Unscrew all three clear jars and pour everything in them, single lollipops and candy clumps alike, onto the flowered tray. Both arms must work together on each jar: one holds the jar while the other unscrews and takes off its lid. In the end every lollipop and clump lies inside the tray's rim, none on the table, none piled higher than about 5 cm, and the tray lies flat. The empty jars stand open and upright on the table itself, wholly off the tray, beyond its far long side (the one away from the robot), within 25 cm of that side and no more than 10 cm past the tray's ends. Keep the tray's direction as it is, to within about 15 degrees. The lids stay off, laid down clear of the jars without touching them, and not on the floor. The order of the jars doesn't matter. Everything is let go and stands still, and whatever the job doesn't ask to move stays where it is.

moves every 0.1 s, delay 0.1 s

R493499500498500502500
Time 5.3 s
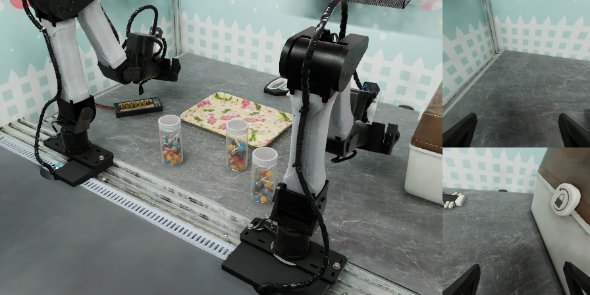C533 R595636472568536564572483433093 L457631569527529592596502471093

R487498500496500504500
R469493501492500509485
R457488501489501513485
R445487499484502517492
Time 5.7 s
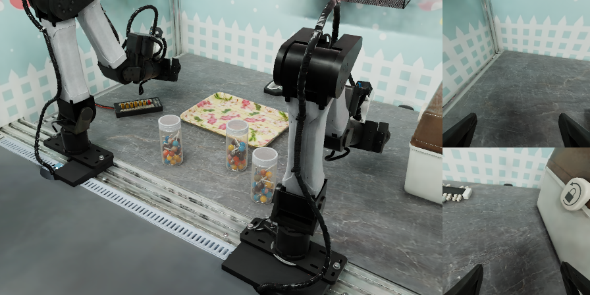C533 R588635473563543565576484437083 L457631569527529592596502471093

R439492494479504521500
R435502485473505524500
R433507479469506525500
R431506474467507525500
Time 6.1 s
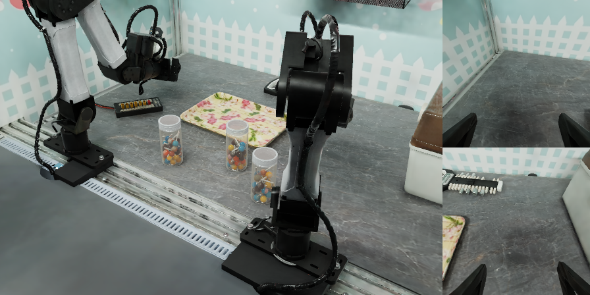C533 R566627479549561562582490444079 L457631569527529592596502471093

R429504474466507524500
R430503473467507523500
R431501472468507523500
R431498472469507523500
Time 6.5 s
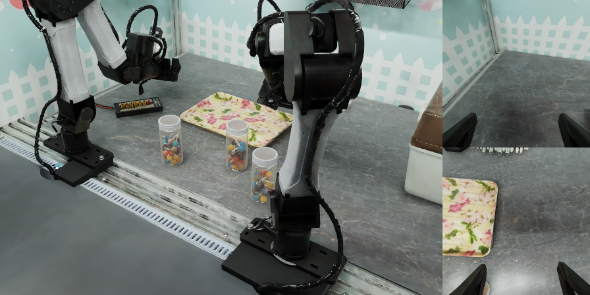C533 R541625480531585542585495447079 L457631569527529592596502471093

R430494474470506523500
R434493476472505521500
R439492477473504519500
R455494477478504515500
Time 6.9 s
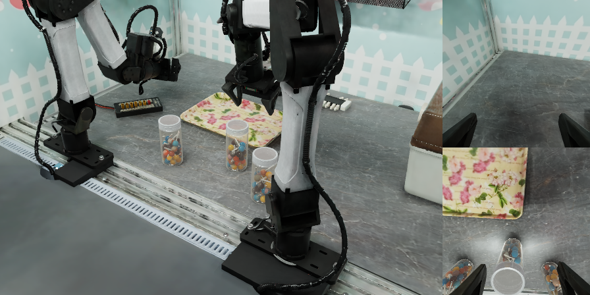C533 R519622478511597520585502447079 L457631569527529592596502471093

R468495479482503511500
R484497480487503506500
R493497485491502503500
R497498488493502501500
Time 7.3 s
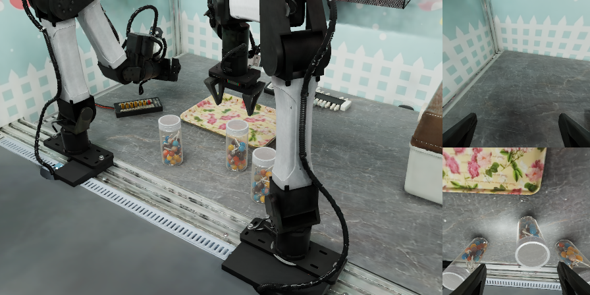C533 R509621476499600507583505445079 L457631569527529592596502471093

R499498491495501500500
R499498493496501499500
R500498494496501499500
R500499495497501499500
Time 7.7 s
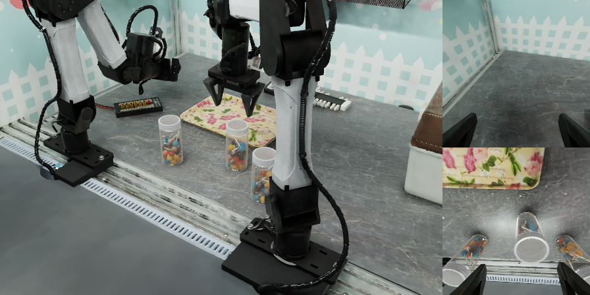C533 R508621475498600505583504444079 L457631569527529592596502471093

R500500496
R500500497
hold
hold
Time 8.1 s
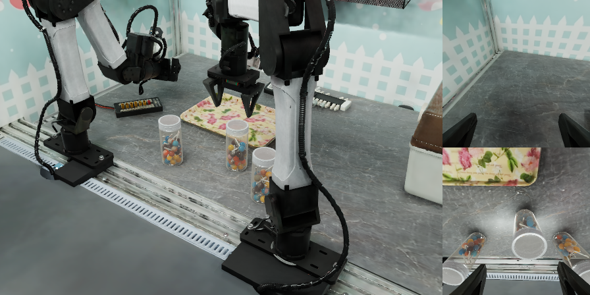C533 R508620473499600502582502443079 L457631569527529592596502471093

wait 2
R502502500 L501500497500501500500
R504504499 L503499495501502501500
R507510497 L507498488502505502487
R510517495499500500500 L510495484503507503487
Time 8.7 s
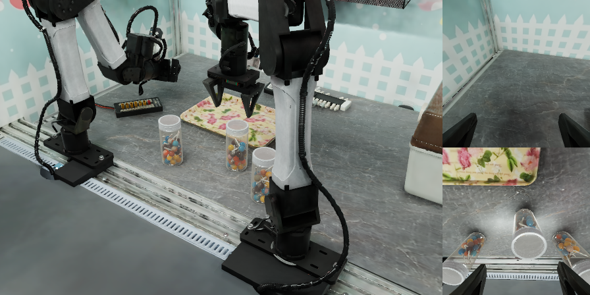C533 R508621473499600502582502443079 L458632569527530591596503471090

R512523493 L513491479505509503493
R512524496500500500500 L515487477506511503500
R508520499 L516488476506511503500
R504516502503499501500 L516487477506511503500
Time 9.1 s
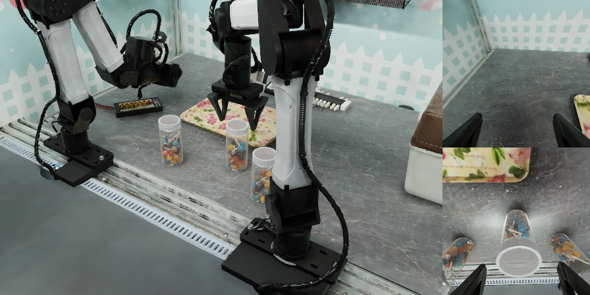C533 R511629470501600496582497442079 L461632562534530589592507462081

R502510503503499501500 L516488476506511504500
R502507502 L515489475506512504500
R502504501502499501461 L515491475506512505500
R503504500501499500461 L514494476505511506500
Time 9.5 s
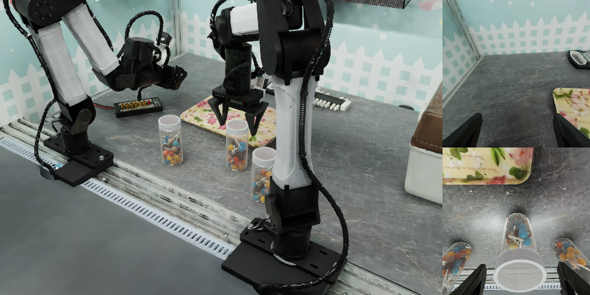C533 R511632471500600498582499442070 L466629554544526586587512452081

R503504499501499500480 L514494475505511506500
R503504499501499500486 L514494474505511506500
R502498499501499500486 L513495475505511506500
R501493499502499501486 L512496476505510506500
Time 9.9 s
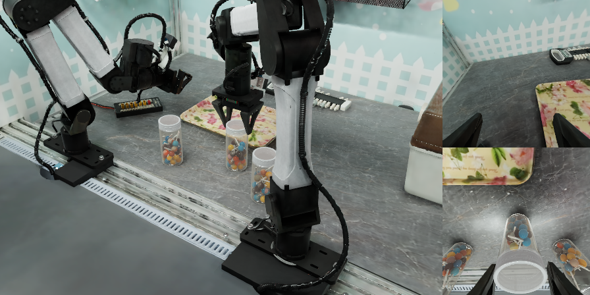C533 R511632471500600498582499442055 L471627545554525581579518442081

R502482505503504504490 L512497476505510506500
R504472511504509507490 L512496475505510506500
R512466524505519512490 L515495476505511507500
R518467533505527516490 L519494476506512507500
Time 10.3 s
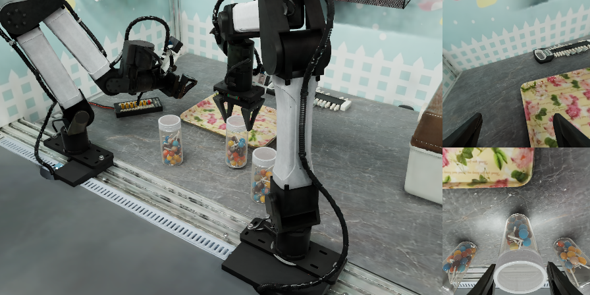C533 R511628474497600500579503439055 L476626537563524574570524433081

R526474539503535521490 L533493474507516509500
R527481543501539524490 L548489472509520510500
R526486546500542527490 L562484472511524510500
R524485549502542528490 L569482471512527510500
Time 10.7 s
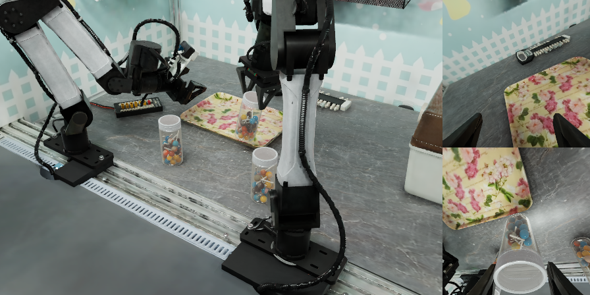C533 R521621485483598509555517418055 L484626529570527566558533425081

R522485550503542528490 L572484470512529511500
R521485551505541528490 L574485468512530512500
R521486552506540527490 L567490474510526510500
R521486553506539527490 L558496479508522509500
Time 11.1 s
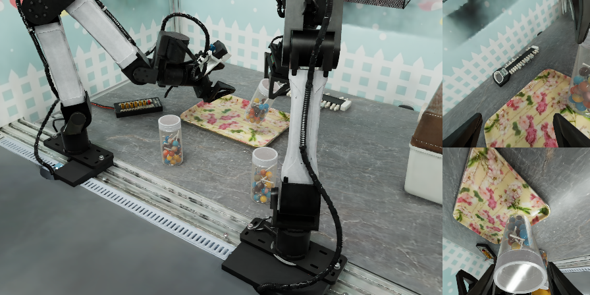C533 R533619500465591522503525403055 L509621520584529546529547417081

R516486545506532522490 L541503488505515506500
R511485538507524517490 L529504494503510504500
R504486525506514512490 L517501495502506502500
R500487518506507508490 L511496497501504500500
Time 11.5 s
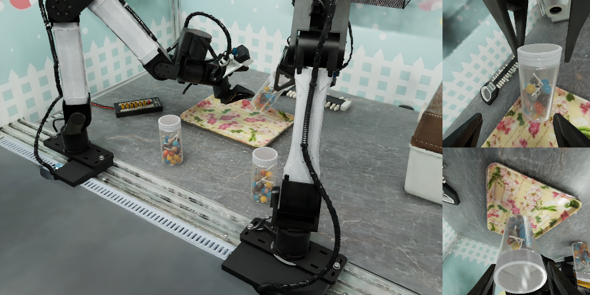C533 R539619511459584536468523408055 L521623517587534536514552416081

R499489513505503505490 L508493498501503498500
R499490511505502503490 L507492498501503498500
R499491510505501503490 L507492498501503498500
R500491509505500502490 L507492498501502498500
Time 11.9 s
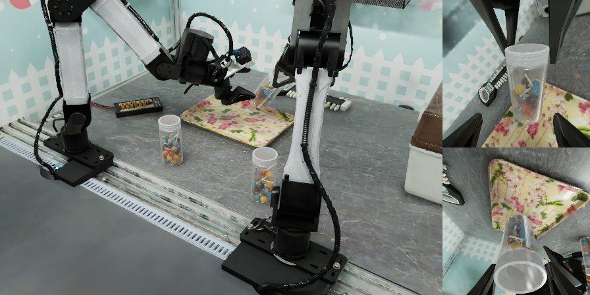C533 R539618513458582538462523410055 L522623517587535534512553416081

R500492508505500502490 L506494499
R499494506503500501490 L504496500
R500497503 L502499499
hold
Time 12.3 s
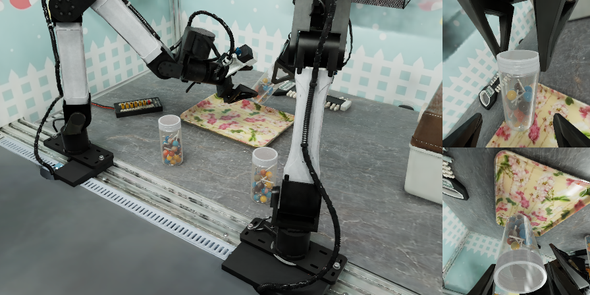C533 R539616515456580541462525411055 L523622517588533533512553416081

hold
hold
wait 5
L508502504
R500501499500499499490 L517505508
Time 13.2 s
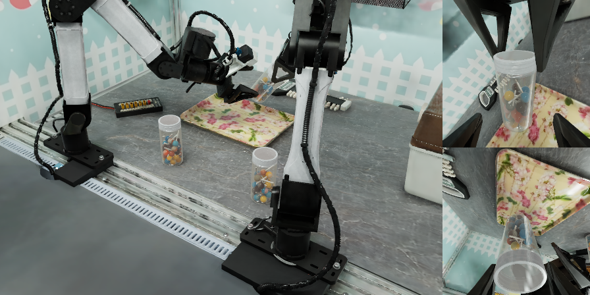C533 R539615515456580542462526411055 L524622516588533533511553416081

L526509512
R500501499501498499490 L530510514
L522506511
R500501499501497499490 L512501509
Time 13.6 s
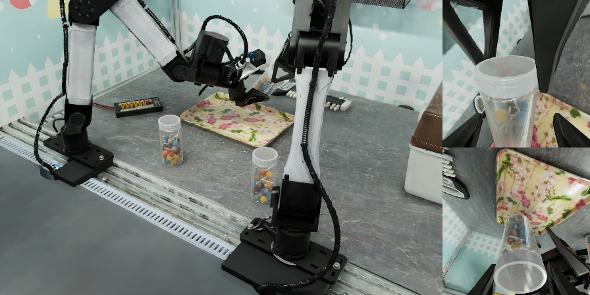C533 R539615515456580542462526411055 L533626518588535532510553416081

L503497507500500498460
L501496505500500498460
L500498504500500499479
L500499502500500499487
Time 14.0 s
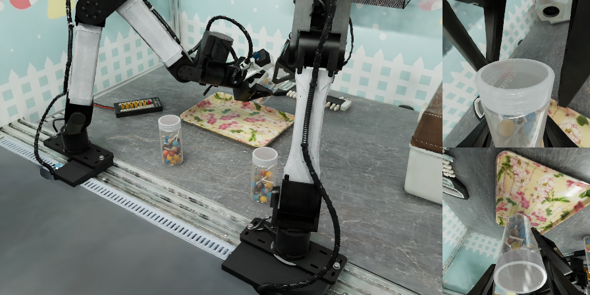C533 R539616515456580541464526411055 L535626520588534533511553416053

R499499501504494497490 L500499502500500499488
R499499501507489494490 L500499502500500499488
R500498501514476487490 L500500502
R501498501520464480490
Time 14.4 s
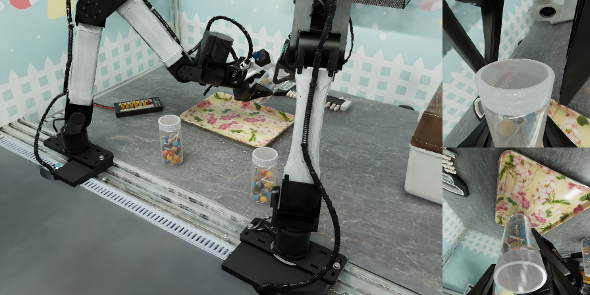C533 R539616515456580541470530410055 L535626520588534533511553416052

R501496501527453474490
R501495501530446470490
R502493500531445470490
R502492499530446470490
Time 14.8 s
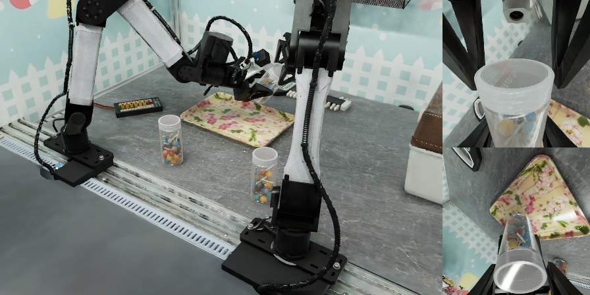C533 R539615515457580542518553417055 L535626520589533532511554416052

R503489497528450473490
R505485495526454475490 L499502500
R510482489519463479490 L496504502500499503490
R514481484512472482490 L492507503501499507490
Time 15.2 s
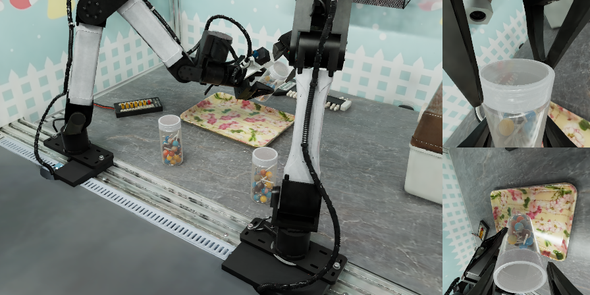C533 R540613514457580542565560453055 L535624520589531532511553416052

R518498476500482482490 L481510507506498513490
R520518468490489481490 L472509509511498519490
R520546462480494477490 L461507514516498525490
R522565460475497475490 L452506518519497529490
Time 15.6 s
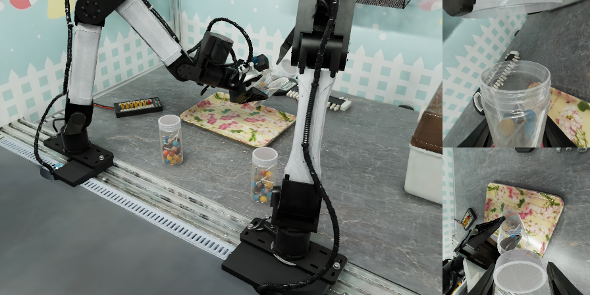C533 R545613510462585538582550470055 L531630522584542534504557418052

R521577460473499475490 L449511519520497531490
R519577465475500476490 L447520519520497533490
R519578473479500477490 L446527517520498535490
R521577477481500477490 L446527517520498535490
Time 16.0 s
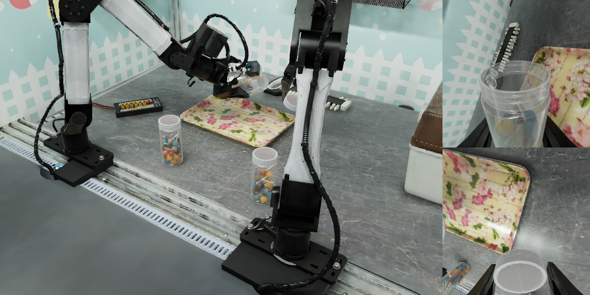C533 R549634499480597515590524464055 L519632528570556544489570429052

R519566482486501481490 L455519514517498528490
R516555486490501484490 L465510511514499521490
R512537491494502489490 L477501508510499512490
R509524495497502492490 L485496505507499507490
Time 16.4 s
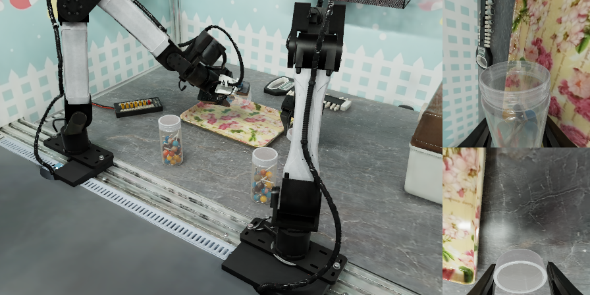C533 R552654495493600502593507464055 L508640531554566553471573439052

R506514495497502494490 L489493503505499504490
R504509492496502495490 L491492502504499502490
R503508490495502496490 L492492502503499501490
R502508489495502496490 L493491501503499501490
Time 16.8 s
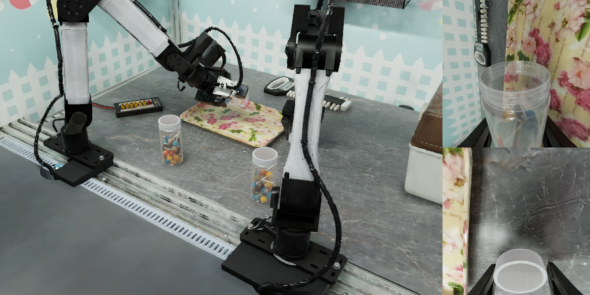C533 R554656496497600503593504464055 L506641532551566555468574441052

R501508489495502497490 L494493501
R501508488495502497490 L496497501
R500507489495502498490 L497501500
R500504492496502498490 L498503499
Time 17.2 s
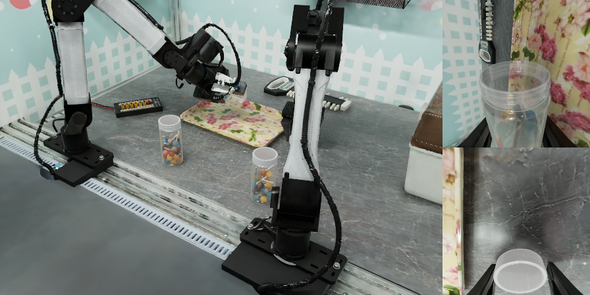C533 R554658495498600502593502464055 L505638532551565557469575442052

R501502495497501499490 L499502499
R500500496
R500500497
hold
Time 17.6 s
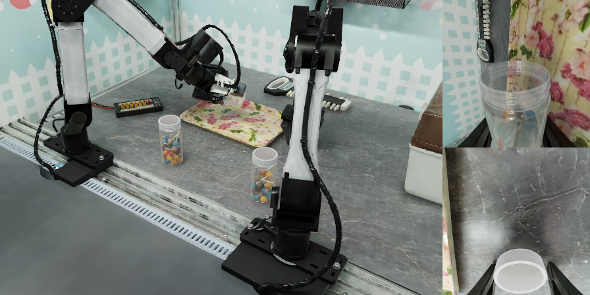C533 R554659494500600499593500463055 L504639532550565557468575442052

hold
hold
hold
hold
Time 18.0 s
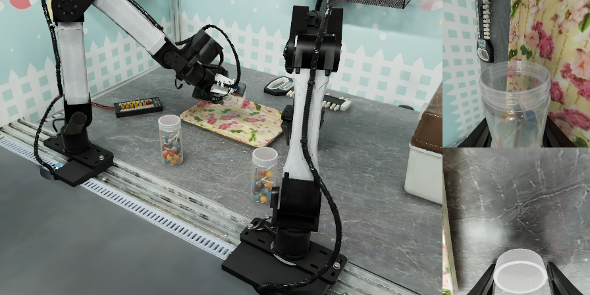C533 R554659493500600498593500463055 L504639532550565557468575442052

hold
L501501500501501501490
L502503500502500503490
R500499501501500500514 L502506501505500507490
R500499501501500500514 L502509502507500510490
R500497502501500500511 L503513502510500514490
R500494501 L504514503512500517490
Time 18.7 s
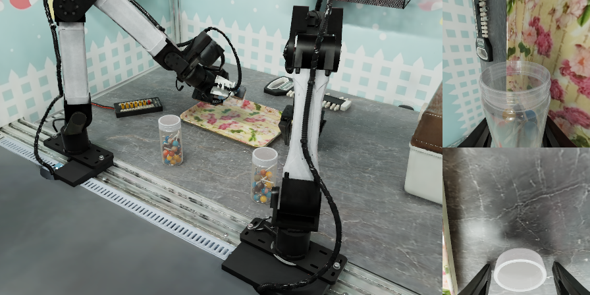C533 R554659493500600498593500463068 L504640532547565560464576446052

R500483501 L504510504513499517490
R500472501 L503506505513499517490
R498458498502501500500 L502501505512499517490
R495449494503502500500 L501499504512499517490
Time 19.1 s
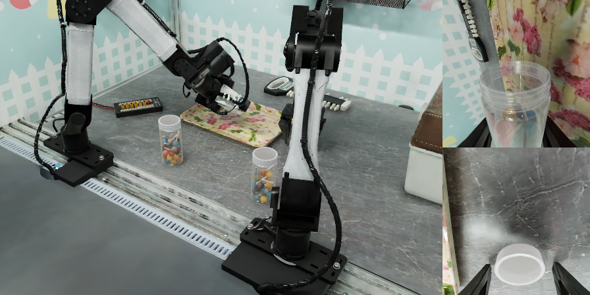C533 R554657493499600496593499463068 L505643532538565566452575454052

R490451484503503500510 L500499504511499516490
R486455479504504500510 L498500503511499516490
R481464472503505500506 L496501504510498516490
R479474465501506500500 L495500504510498515490
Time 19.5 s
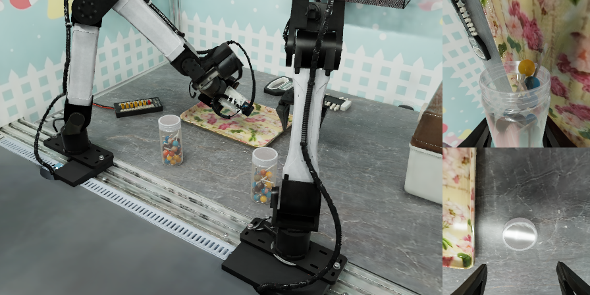C533 R552645489500600499592500461077 L506642532530562573443573462052

R479479464501507500500 L494499505509498513490
R480480466502508500500 L493498506508499513490
R481478467503508500500 L493498506507499512490
R481478467503508500500 L494497506507499512490
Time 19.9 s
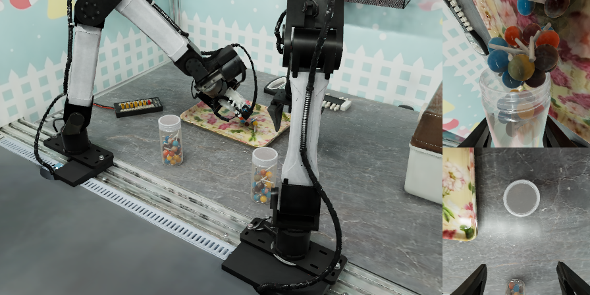C533 R545640478499600498590500456078 L505640533524559577436570467052

R480478466503508500500 L493497506507499512490
R480480465502508501500 L492497506507499512490
R481481466502508501500 L490495507506499512490
R482482466502508501500 L489493508506499512490
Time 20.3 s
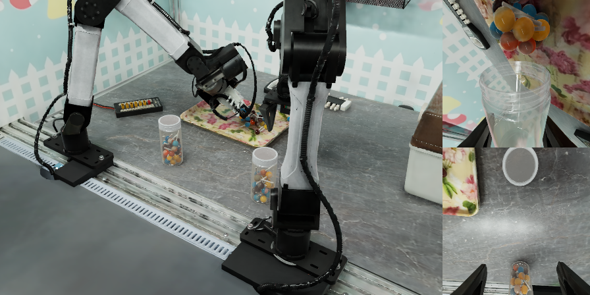C533 R539634469500600500587500451078 L503638535520556581431567471052

R481483465501508501500 L486487511502500506490
R480483463501508501500 L484480513499500500490
R480483463501508501500 L485474520488499485490
R481484463501509501500 L489474524479500474490
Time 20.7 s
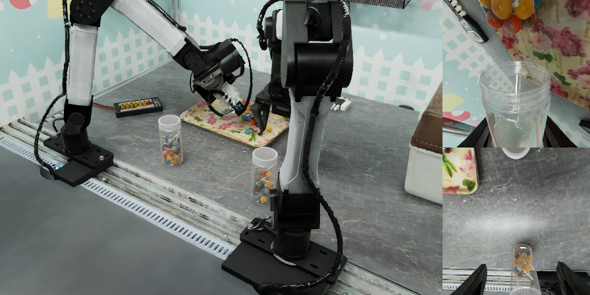C533 R533629459499600501584501446078 L500634538519555582430566472052

R482485463501509501500 L505484526470501464490
R482486462500510501500 L520493524465502457490
R484487464500509500500 L536501522460504451490
R486488466499509500500 L547499522457505446490
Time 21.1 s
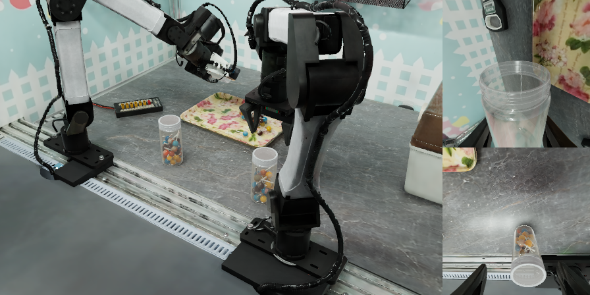C533 R527624449499600503581503441078 L497626550535564568458576451052

R491491472499508500500 L555493524456505441490
R494494477499507500500 L559490525455505438490
R498497485499506500500 L559495524455505437490
R500499490500504499500 L558499524456505436490
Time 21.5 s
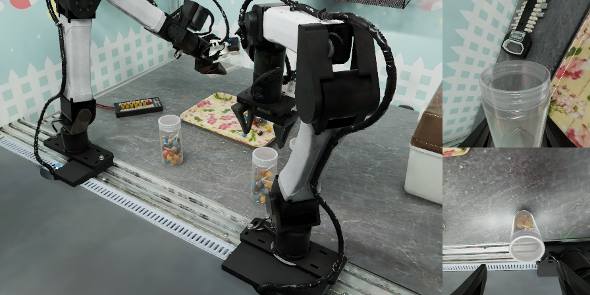C533 R523621442499600502578503437078 L506629562567559545499561421052

R502500493 L553504523460505440490
R501500494 L547504521465505443490
R502500495 L537494516474505453490
R502499495 L528484513482505461490
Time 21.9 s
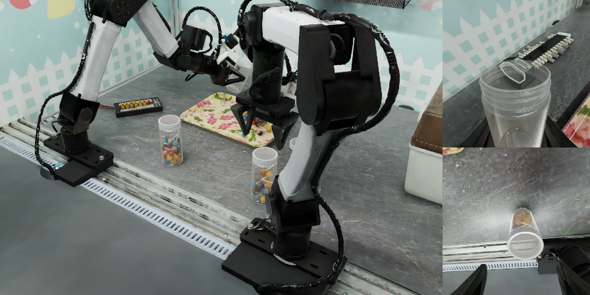C533 R522621441499600502576502435078 L519641571589534529525517405052

R502499496 L518474507491505473490
R502500498 L511474504497504481490
L506483501499503489490
L503494500499503494490
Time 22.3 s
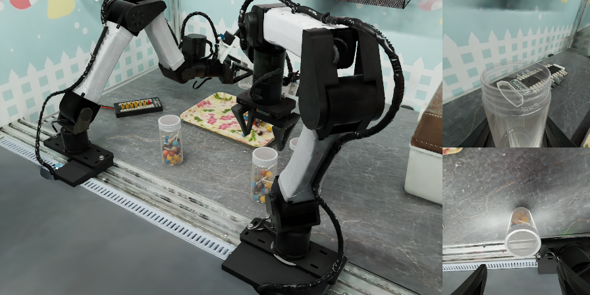C533 R523621440499600503576503435078 L524636573596513526526500404052

L503501500499503497490
L502504500499503498490
L502505501
L500506501
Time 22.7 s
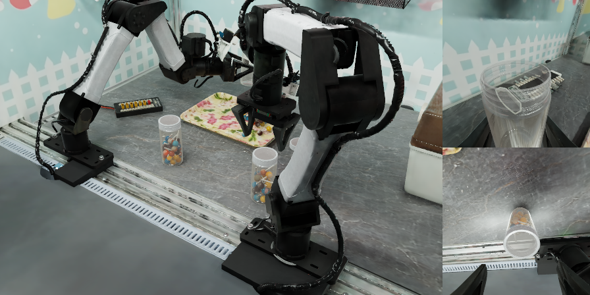C533 R523621440500600503576502435078 L525634573597509524524499403052

L500503501
hold
hold
hold
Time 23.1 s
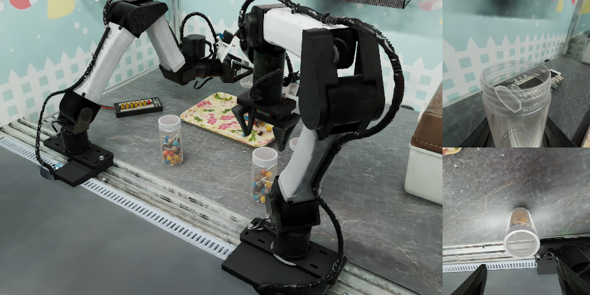C533 R523621440500600503576502435078 L525635573597509523523498403052

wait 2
R500504501 L500504500
R499509502 L500508500
R499518502499500500500 L500515500
R498524504499500500500 L500521500
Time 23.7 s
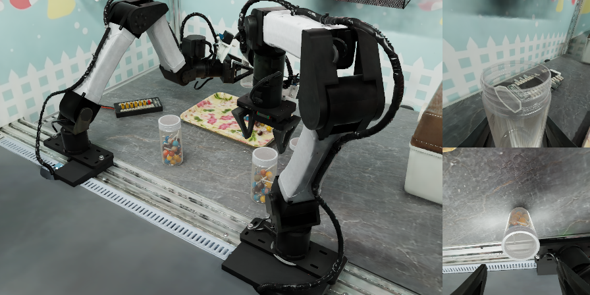C533 R523623439500600501576501435078 L525636573597509523523498403052

R498527506 L500522500
R497526507500500501500 L500519500
R497519508 L500511500
R497512508501500501500 L500504500
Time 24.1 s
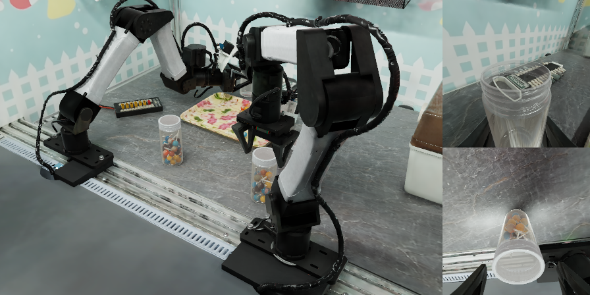C533 R523631439501600498576498435078 L525644573597510523523497403052

R497506507502500501462 L500503500501499500523
R498504505501500501462 L500503500501499500523
R498502503501500501480 L497498499500499501516
R498502503500500501486 L495494499
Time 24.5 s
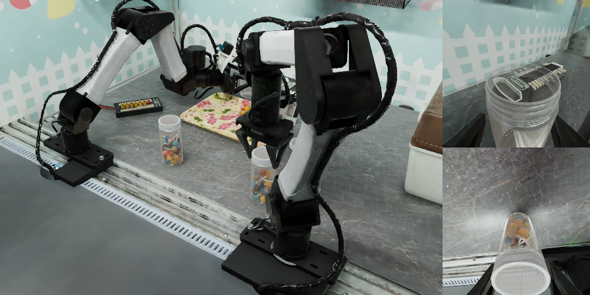C533 R523633440501600499576499435055 L525644573597508523523498403074

R499498502501500501486 L484483495
R499493502501500501486 L474472492
R500482508502503503490 L469462483502500502500
R502471514503506505490 L472455477506500502500
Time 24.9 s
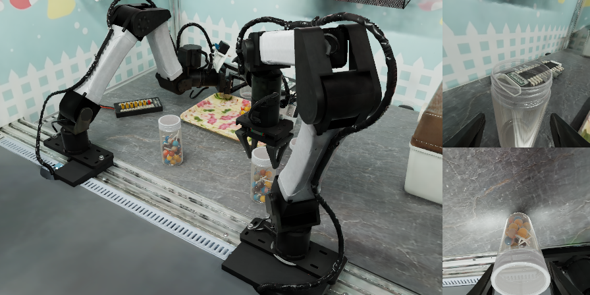C533 R523633440501600499576499435055 L522643572597511524524497403074

R504465531504513510490 L483459461510501506506
R506467543504518513490 L492467450512501510506
R508474557503524518490 L500472443513501513500
R508477567503528522490 L504475439515500515500
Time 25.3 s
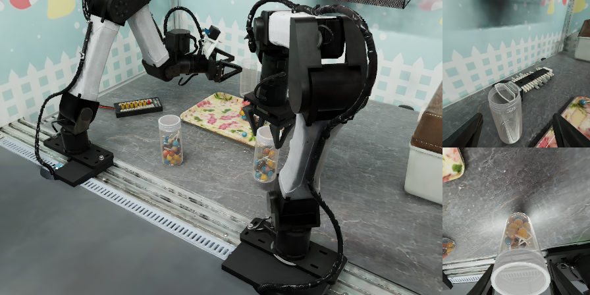C533 R527625450494600504564507424055 L515627561596511524524507403079

R508479573505531524490 L502483441515498517500
R506479575507531524490 L498492444515496518500
R505480578508533525490 L496504444516495519500
R505480582508535526490 L495513444516494521500
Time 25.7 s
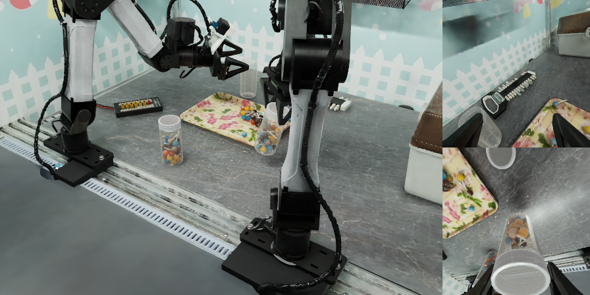C533 R532622469480598509538516409055 L518616542596514522518524405079

R506482582508535526490 L495518448516494521500
R507483582508535526490 L495518453516494520500
R506482577508534525490 L498518467514493517500
R507481576508533524490 L502519478513493515500
